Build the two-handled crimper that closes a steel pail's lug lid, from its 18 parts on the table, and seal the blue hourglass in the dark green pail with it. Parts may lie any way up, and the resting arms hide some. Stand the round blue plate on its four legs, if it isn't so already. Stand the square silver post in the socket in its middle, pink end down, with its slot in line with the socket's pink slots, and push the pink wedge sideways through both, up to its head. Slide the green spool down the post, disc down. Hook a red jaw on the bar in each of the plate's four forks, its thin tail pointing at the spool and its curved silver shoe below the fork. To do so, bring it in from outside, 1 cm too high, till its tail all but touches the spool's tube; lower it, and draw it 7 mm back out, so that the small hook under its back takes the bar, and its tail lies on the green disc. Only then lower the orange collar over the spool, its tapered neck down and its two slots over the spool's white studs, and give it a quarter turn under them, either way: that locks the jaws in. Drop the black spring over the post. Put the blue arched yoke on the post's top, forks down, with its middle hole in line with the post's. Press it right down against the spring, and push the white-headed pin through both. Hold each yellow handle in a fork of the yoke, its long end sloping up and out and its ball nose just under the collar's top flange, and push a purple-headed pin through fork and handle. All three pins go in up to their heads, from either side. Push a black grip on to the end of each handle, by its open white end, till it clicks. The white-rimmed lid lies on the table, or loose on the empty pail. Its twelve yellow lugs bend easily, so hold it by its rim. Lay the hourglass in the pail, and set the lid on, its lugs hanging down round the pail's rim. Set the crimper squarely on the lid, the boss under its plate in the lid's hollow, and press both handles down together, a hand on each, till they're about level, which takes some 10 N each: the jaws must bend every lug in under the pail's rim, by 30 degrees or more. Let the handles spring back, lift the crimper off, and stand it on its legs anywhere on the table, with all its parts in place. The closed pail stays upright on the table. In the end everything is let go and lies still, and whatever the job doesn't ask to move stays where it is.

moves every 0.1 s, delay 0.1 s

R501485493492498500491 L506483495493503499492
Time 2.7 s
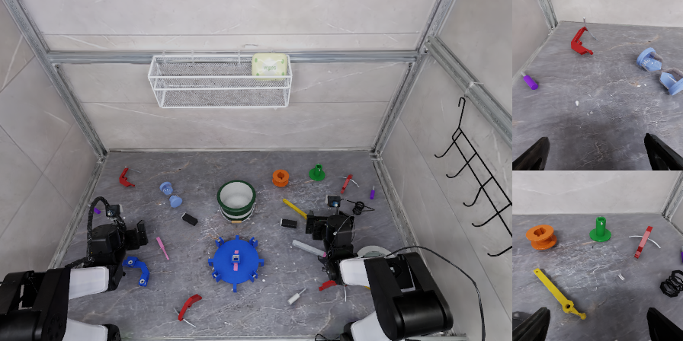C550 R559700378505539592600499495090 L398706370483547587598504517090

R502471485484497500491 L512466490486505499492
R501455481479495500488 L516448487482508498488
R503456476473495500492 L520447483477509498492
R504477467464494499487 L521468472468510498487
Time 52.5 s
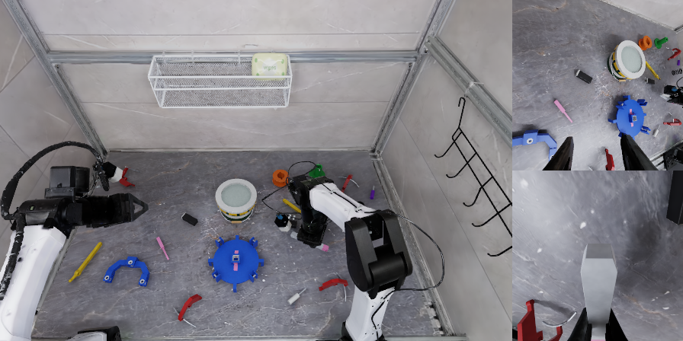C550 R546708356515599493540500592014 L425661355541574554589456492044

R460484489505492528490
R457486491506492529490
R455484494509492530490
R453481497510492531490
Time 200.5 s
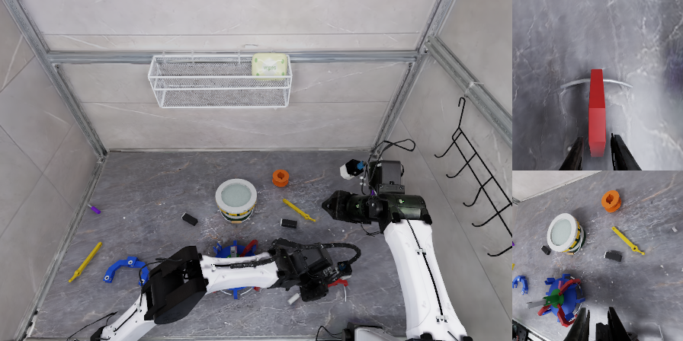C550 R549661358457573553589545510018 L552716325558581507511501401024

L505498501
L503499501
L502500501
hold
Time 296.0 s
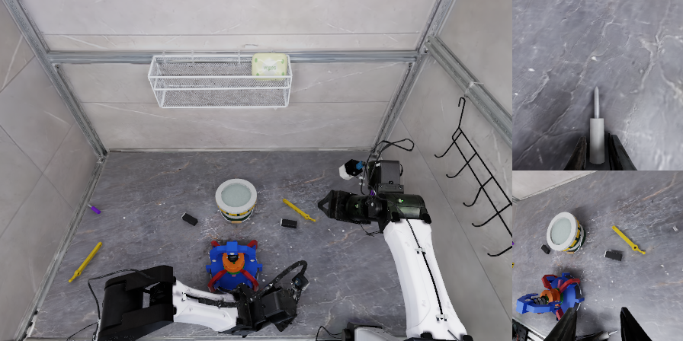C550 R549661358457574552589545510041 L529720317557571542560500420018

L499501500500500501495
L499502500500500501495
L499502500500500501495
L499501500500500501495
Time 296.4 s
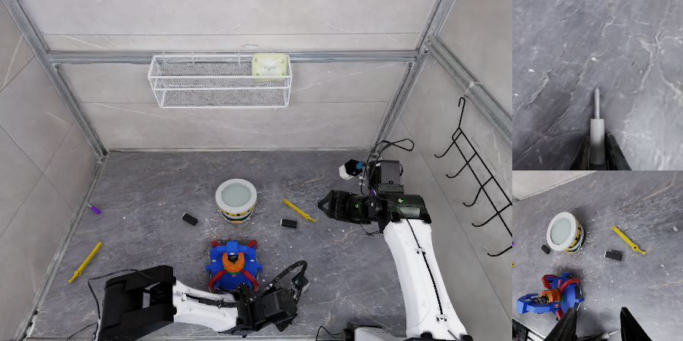C550 R549661358457574552589545510041 L529719317557571542560499420013

L499501500500500501495
L499502500500500501507
hold
hold
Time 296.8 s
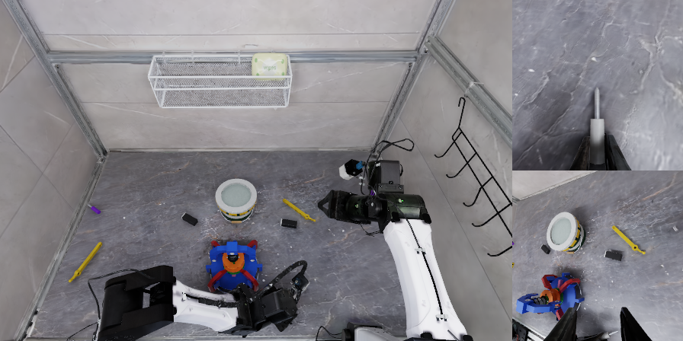C550 R549661358457574552589545510041 L529719317557571542560499420012

hold
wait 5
R486502495497499500493 L498491499500500500490
R472505491493498499493 L497481498
R461507488490497499500 L497472497
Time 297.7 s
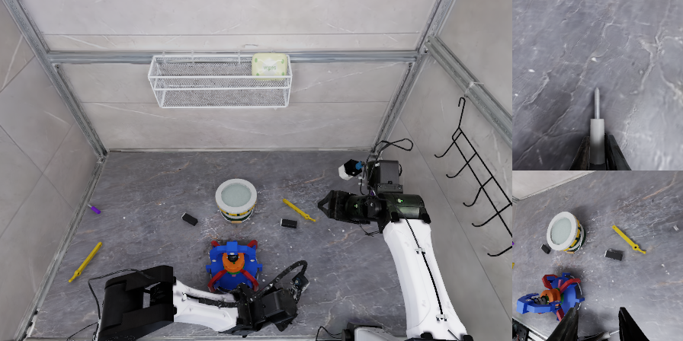C550 R547661357456574551589545511037 L529719317557571542560500420012

R461508487488499498493 L488462491500499500490
R464508489488501498493 L481453487500498497490
R465505490489502497500 L478445484500497494490
R465503490490503497492 L476452487499493492490
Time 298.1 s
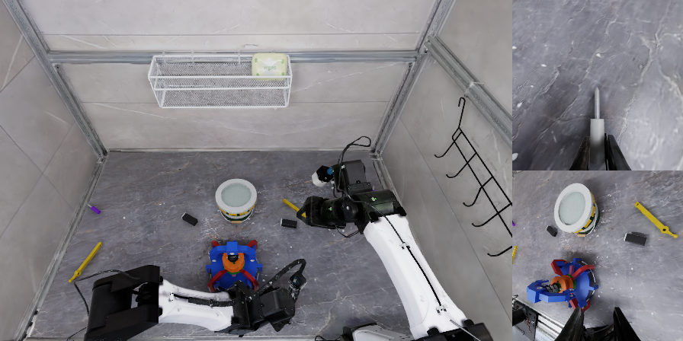C550 R532665352454580538589545512028 L524714316554573542561501420012

R464503490490503497492 L475464492498489491490
R465503491489503498500 L473474497497486491490
R464504491489502498492 L474478499496484491490
R464504491489502497493 L478476501496483489490
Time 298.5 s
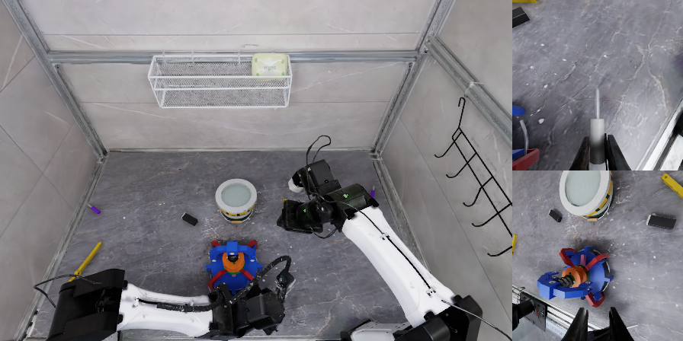C550 R518667348455585527589544509019 L517706313553571546568497426012

R463504489489501497500 L481473502496483487490
R462503489489501497494 L480475502497483487490
R462503489489501498494 L479476502497483487490
R463504489489501498500 L479476502497484487490
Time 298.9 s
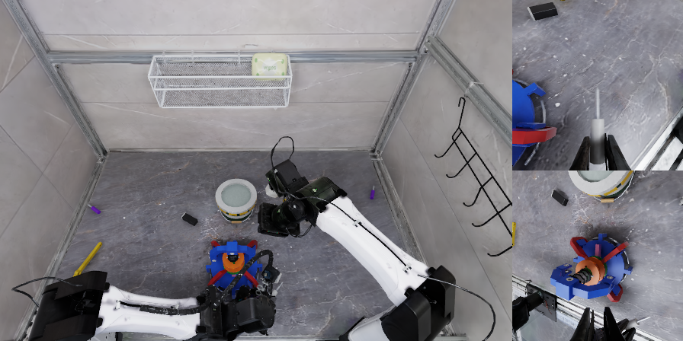C550 R505670344456589515590543507009 L511702313551569551578489438012

R463505488489501497492 L479476502497484488490
R462505487489500497492 L479476503497483488490
R461504487489500497500 L479477502497483488490
R475502490492501498500 L474478503496481487490
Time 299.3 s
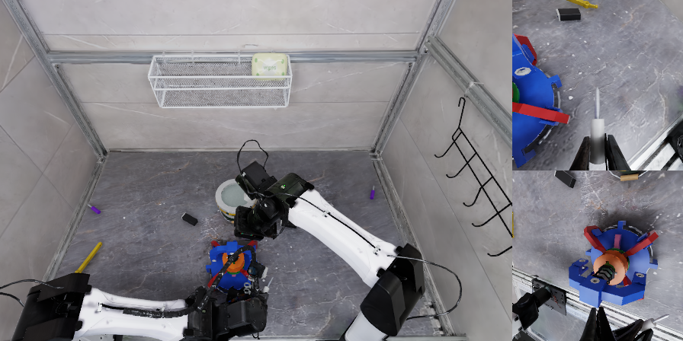C550 R491672341458591505591541505000 L506698314548567557585480451012

R489500494494501499500 L470478503496479486490
R500498496497502499500 L467476504495477485490
R501496498 L466476504495476485490
R500496499 L466477504495476485490
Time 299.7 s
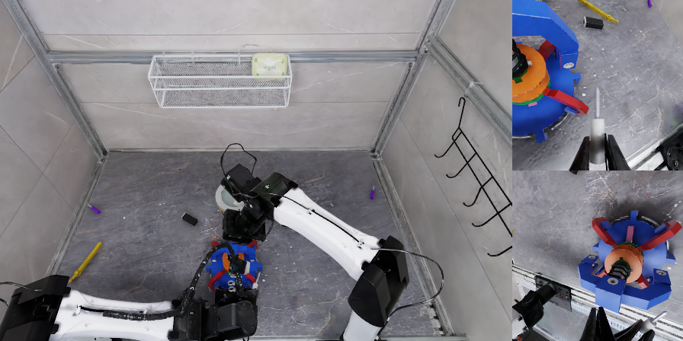C550 R486673338459591500591541502000 L499694315544564562590468469012

R501496499 L468481504496478487490
R500497500 L474485503497483490490
L476487503498485491490
L479487502498487492490
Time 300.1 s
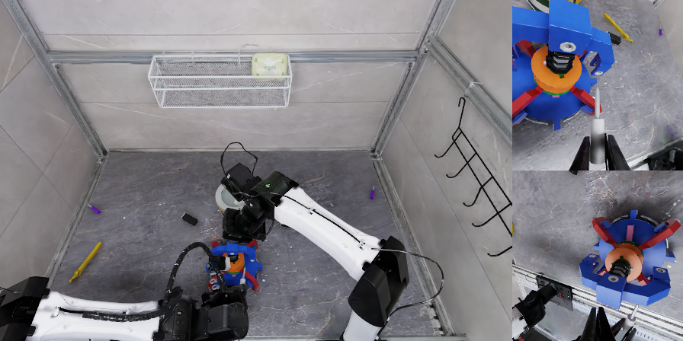C550 R487672338459591500591541501000 L492690315538563568590458489012

L483487501499490493490
R500502500 L487487504500493494490
L490487506501495495490
L491486508501495495490
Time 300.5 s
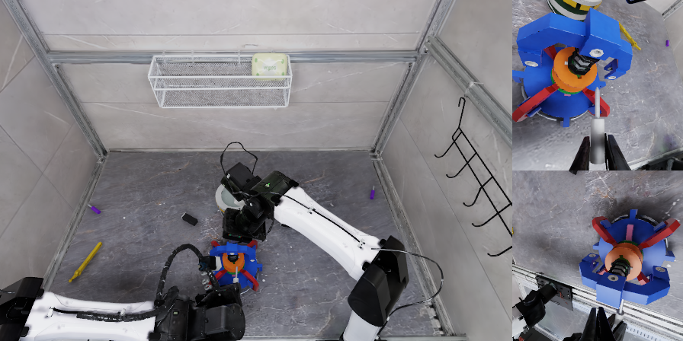C550 R487672338460592500592540501000 L488689316534564569589455498012

L492486510501496495490
L491486512501496495490
L493486509501497494490
L495487505501498495490
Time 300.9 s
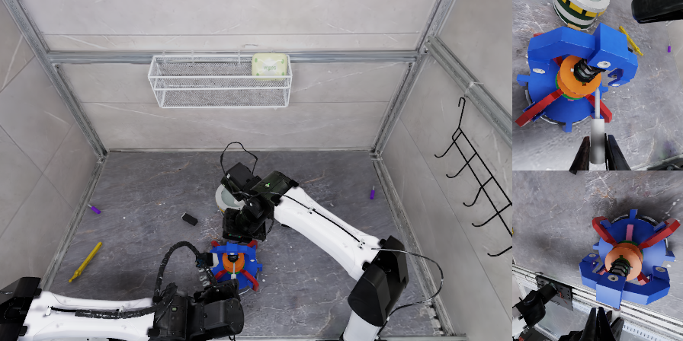C550 R487672338460592500592540501000 L486689318532564570589454501012

L497489501501500496490
L497490501501500496490
L498490501501500496490
L498490501501500496490
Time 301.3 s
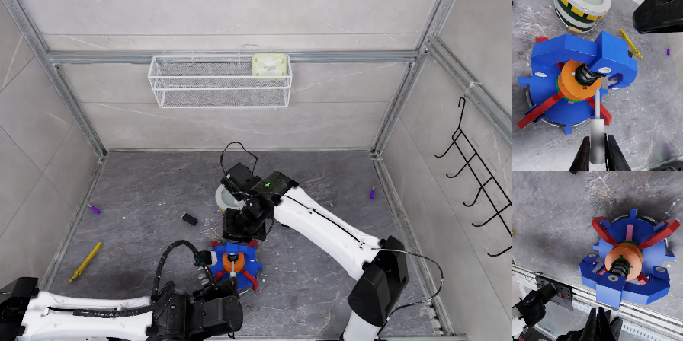C550 R487672338460592500592540501000 L486688319532563571588453502012

L498492501501500497490
L498496501
hold
hold
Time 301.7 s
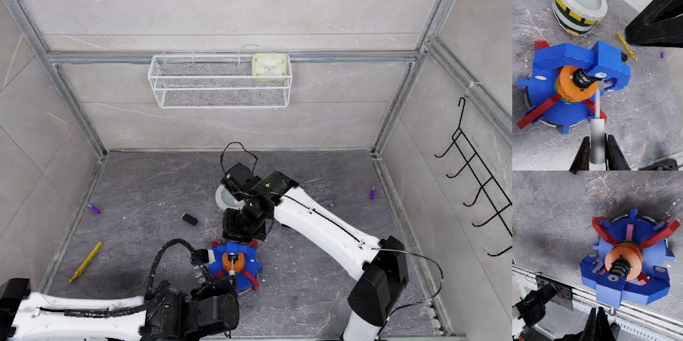C550 R487672338460592500592540501000 L486686319534562571587450502012

hold
hold
hold
R500507500
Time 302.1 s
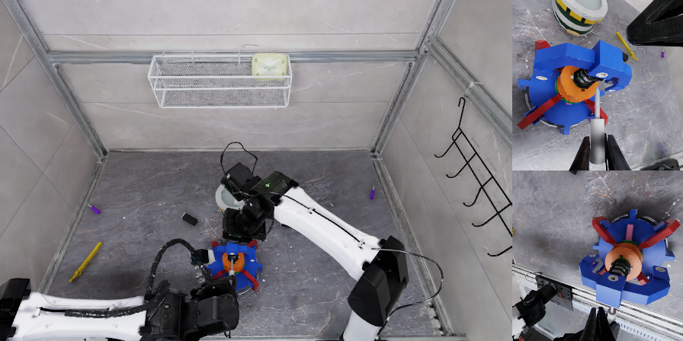C550 R487672338460592500592540501000 L486686319534562571587450502012

R500512499
R500514499499501500500
R500511499
R499507501
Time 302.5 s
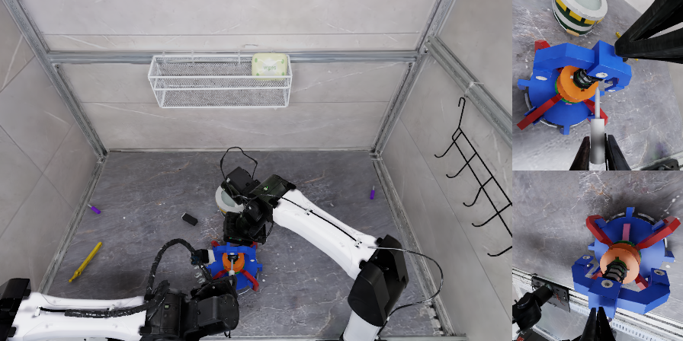C550 R487676338461592499592539501000 L486686319534562571587450501012

R499505501
R499503500
R499503500
R500505499
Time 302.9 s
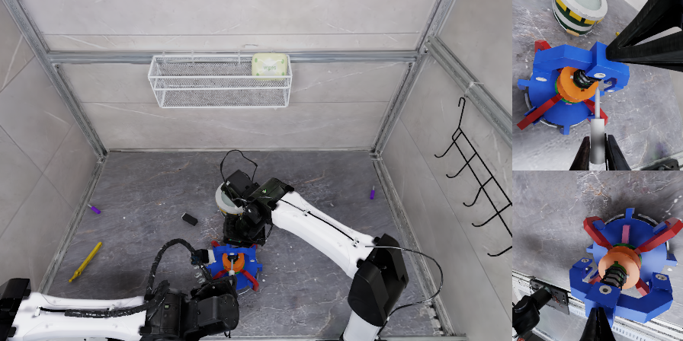C550 R487679338461592499592539500000 L486686319534562571587450501012

R500505499
R501503499
R502503498
R502503498
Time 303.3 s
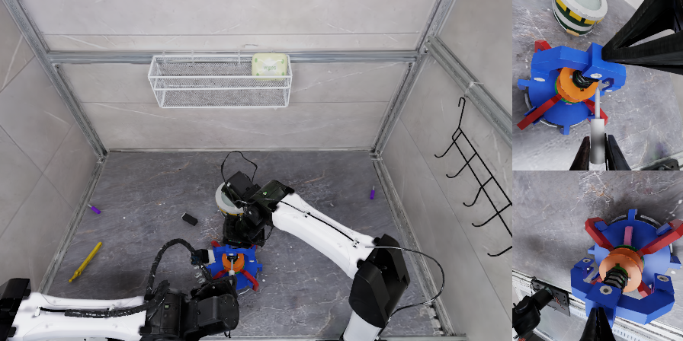C550 R486680338459591500591541500000 L486686319534562571587450501012

R502503498
R503503498
R503503498
R503503498
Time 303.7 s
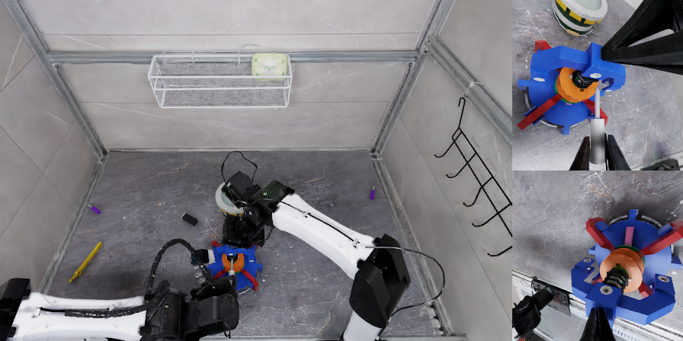C550 R486680338459591500591541500000 L486686319534562571587450501012

R503503498
R503503498
R502503498
R502503498
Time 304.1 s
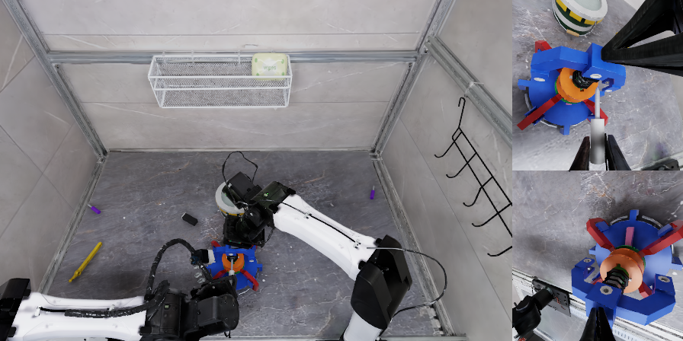C550 R486680338458591500591542501000 L486686319534562571587450502012

R502503498
R502503498
R502503498 L499499502
R502503498 L498499505
R502503498 L497498507500501500490
R502502499 L498498505
R502503499 L501498501
R502502499 L503499498499503499490
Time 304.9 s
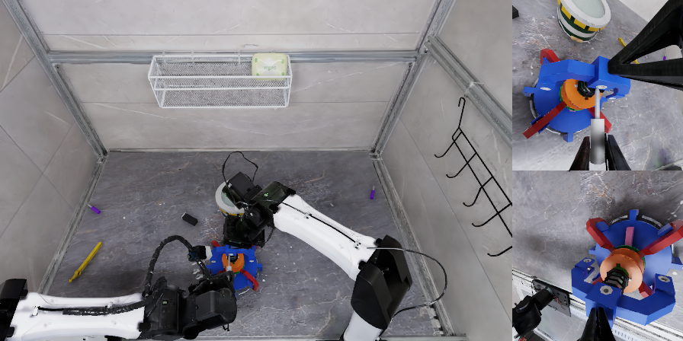C550 R486680338458591500591542500000 L484685322532561572587451502012

R502502499 L504500497499503499490
R502502499 L503500497499503499490
R501502499 L503500498
R501502499 L502500498
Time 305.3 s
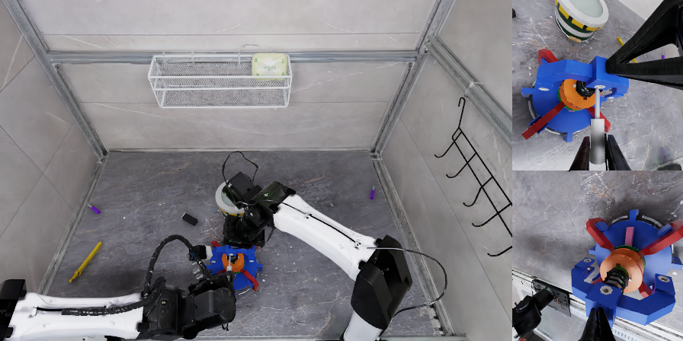C550 R486680338458591500591542500000 L484685322534561572587451501012

R501502499
R501502499
R501502499
R501502499
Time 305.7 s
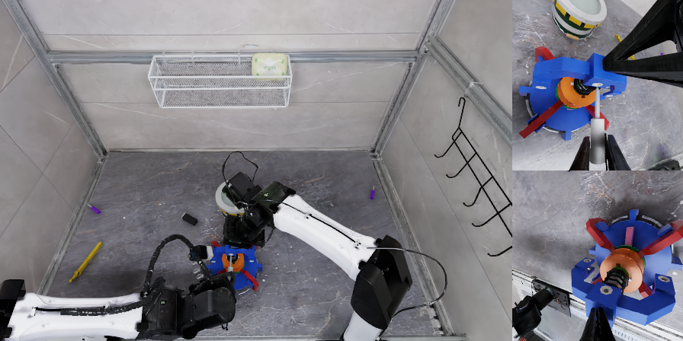C550 R486680338458591500591542500000 L485685321535561571587450500012

R502502499
R501502499
R501502499
R501502499 L500500503
R501502499 L500500506
R501502499 L500499506
R501502499 L501499507
R501502499 L501500507
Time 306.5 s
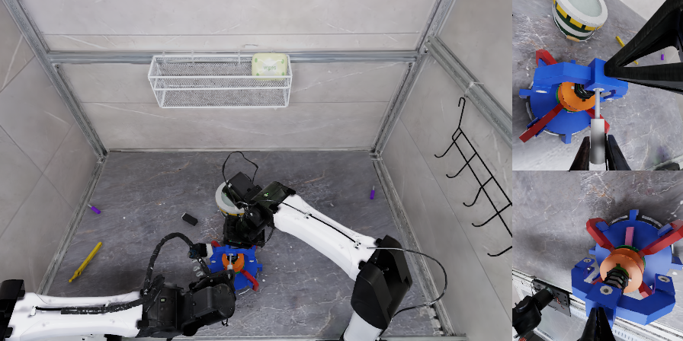C550 R486680338458591500591542500000 L484685323535561571587450500012

R501502499 L501500506
R501502499 L500500504
R501502500
hold
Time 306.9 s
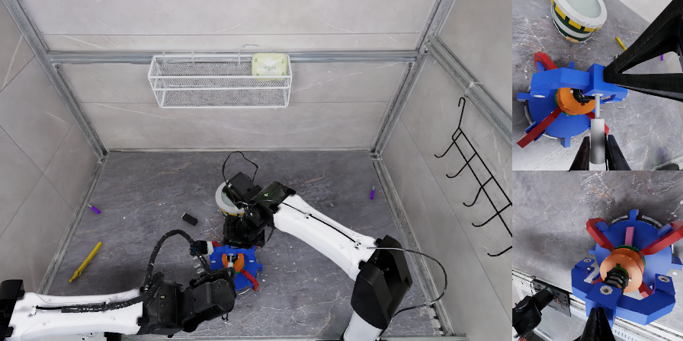C550 R486680338458591500591542500000 L484685324535561571587450500012

R501502500
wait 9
L500500506
L500501510499501500490
L501501511
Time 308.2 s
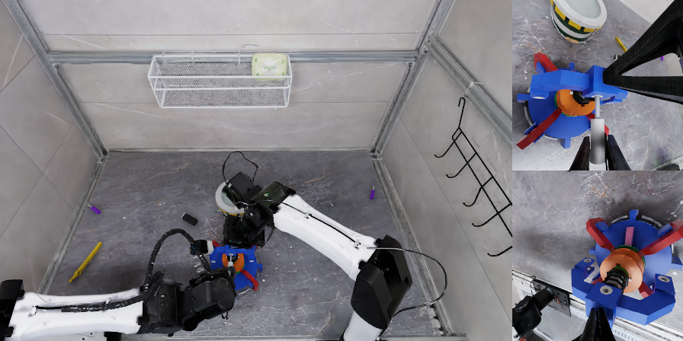C550 R486680338458591500591542500000 L484685325535561571587450500012

L501501510
L501501509
L501501508
L501501509
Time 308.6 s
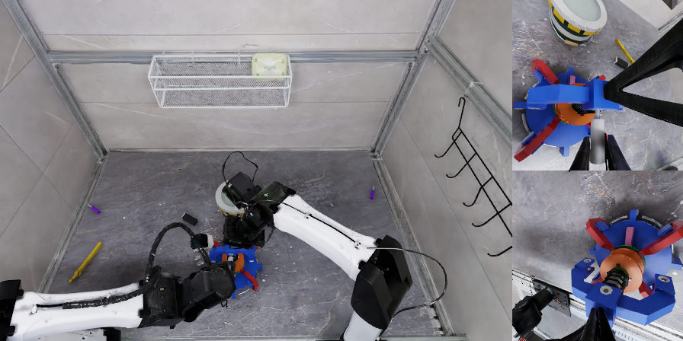C550 R486680338458591500591542500000 L484685328536562570586449500012

L501501509
L501501507
L501501504
L501501503
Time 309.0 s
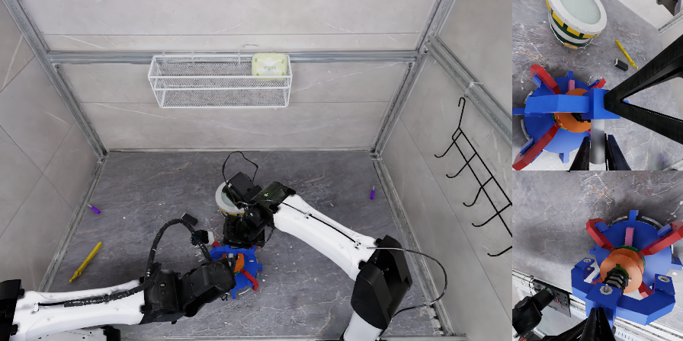C550 R486680338458591501591542500000 L484685330536562570586450500012

L501501503
L501501502
L500501502
R500501498
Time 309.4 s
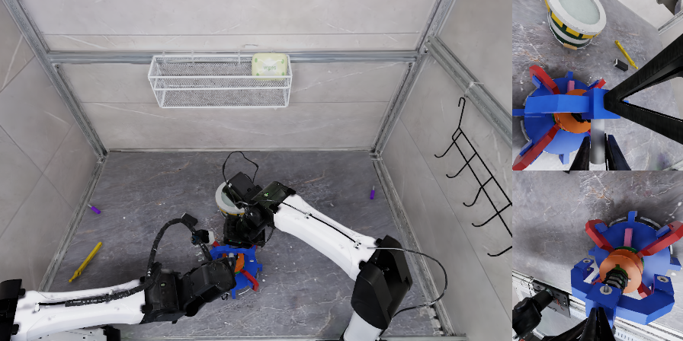C550 R486680339458591501591542500000 L485685331536562570587450499012

R500501498
R500502498
R500502498
R500502497
R500502497
R500502497
R500502497
R500492497 L500500500499500500514
R500482497 L500500500499500500511
R506477502501498500500 L495492490499500500508
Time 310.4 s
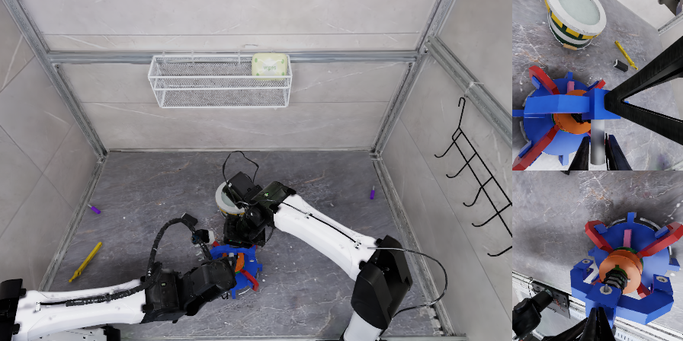C550 R487680338460591501591540500000 L484686331536562570587450500018

R510473509505496502500 L492481476
R517479519512493504500 L489475470
R523485527517491505500 L486472470
R527490532521489506500 L485473475
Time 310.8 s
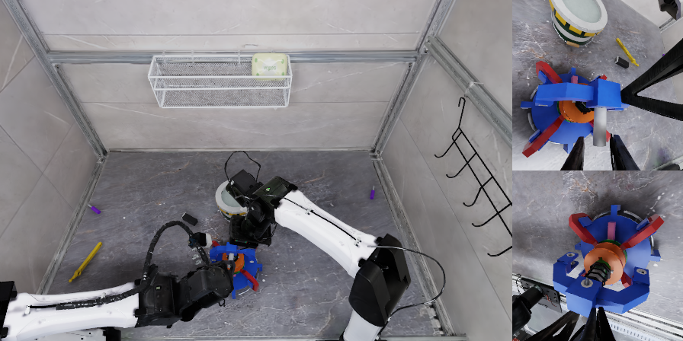C550 R493681338466594497594534501000 L483682326536563569587451499023

R514483526519489508500 L487482483
R510481530522488510500 L478485496498500500500
R511483534524487511500 L469486507498501500500
R519488537525486510500 L463483513497503500500
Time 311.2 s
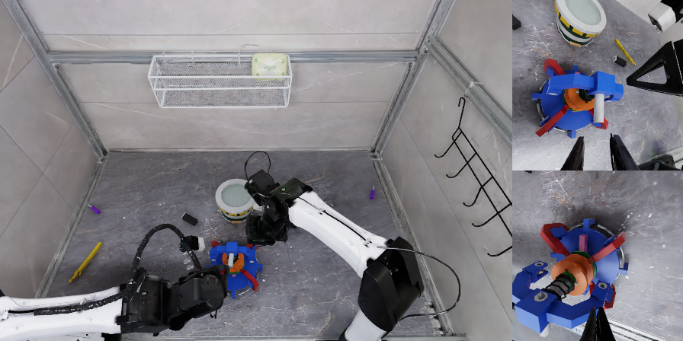C550 R502685342469595502595530510000 L480678322536563569587451499023

R510481533522489510500 L474489505497505501500
R508480535524487510500 L476497503496508503500
R510481537525486510500 L476501505495510505500
R518485539527485509500 L468497511495510503500
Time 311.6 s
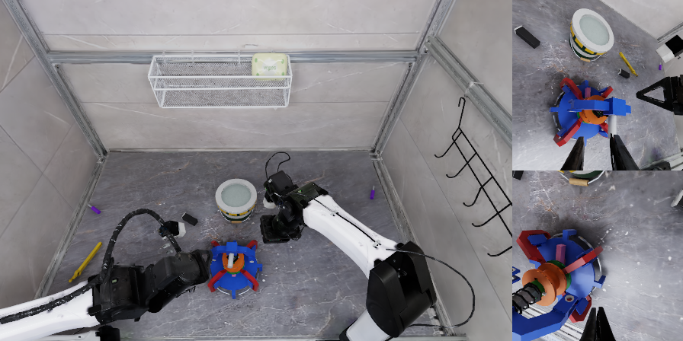C550 R512690348468594509593529522000 L468672330534563569587450503023

R509480535524488509500 L479497503497510502500
R507479536525487509500 L482496500496512502500
R508480539526485509500 L483497502496514502500
R516484541528485509500 L473493510496512501500
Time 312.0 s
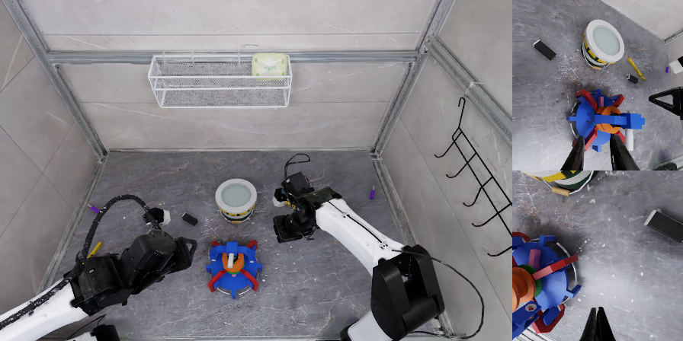C550 R521694354468593516591526533000 L458671336533567567588453503023

R510479537525488509500 L485489503498512499500
R508477537526486508500 L490484501499514498500
R509476541528485508500 L489483503499515498500
R517481543529484508500 L478482511498512498500
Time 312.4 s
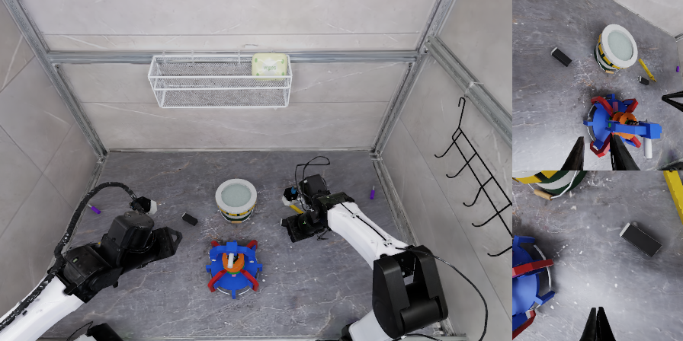C550 R529699359465591522587523543000 L447670341533570563589455504023

R512479538526487507500 L489486505499512498500
R510479540527486506500 L493488503499515498500
R511482542527484506500 L491487504499516498500
R518487544528484505500 L481483512499513498500
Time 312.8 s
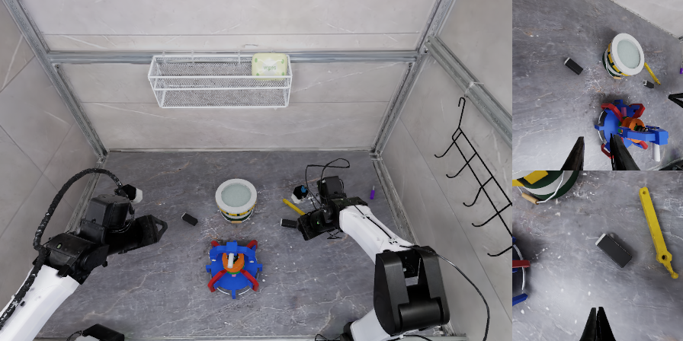C550 R537701365461587530583519552000 L438668347533572560590456503023

R514485539524487505500 L492485506500512498500
R512485539526486504500 L495485505500514498500
R512485543527484504500 L491485506500514498500
R516489545528484504500 L482482512500512498500
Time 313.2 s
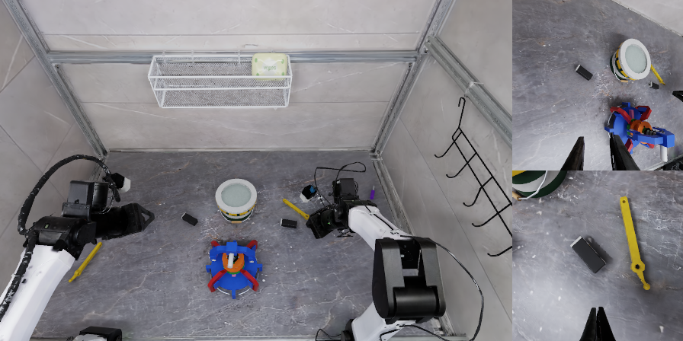C550 R545706371458583535578514561000 L429665353535575557590457501023

R514487540525487503500 L490486507501511497500
R500485538523489503527 L505489498501511497500
R489483536521491503527 L514491492502510496500
R486486536518493504518 L514490493502508496500
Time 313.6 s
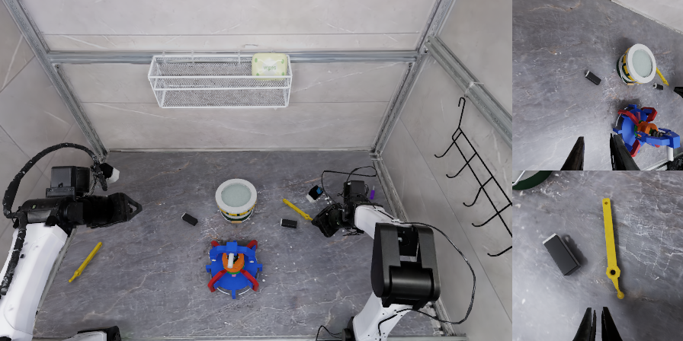C550 R551711377455580540574508567017 L421664357536576554591458499023

R485486533516494504500 L513490495503506496500
R487484531516495504500 L512490496503505496500
R488480530516495504500 L511490496503505496500
R489479530515496504500 L510490497503504497500
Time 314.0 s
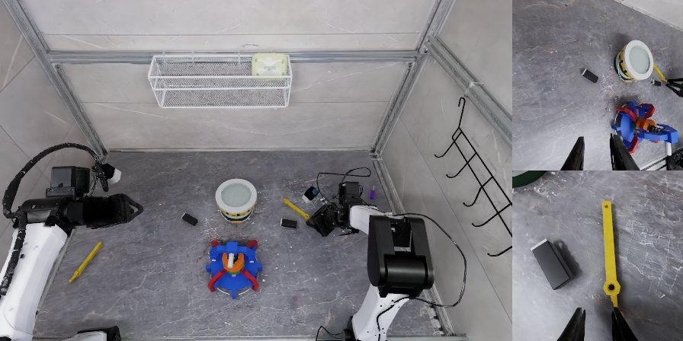C550 R549715380454579541572506570026 L423664356538576553590457496023

R489480528514496504500 L507491497502503498500
R489480528513496504500 L504493498
R490479529514497504500 L503496498
R491477528514497504500 L501499498
